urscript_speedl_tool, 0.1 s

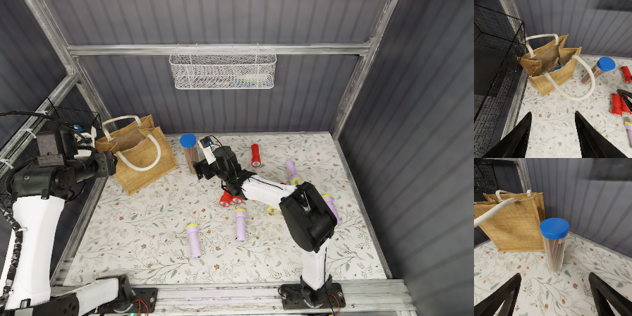R -134 679 562, -61 33 72, 76 0 65, 90. L -411 539 436, -8 66 75, 99 0 11, 59. Camera 872, -1 77 64, 100 1 0

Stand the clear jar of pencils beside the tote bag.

halt
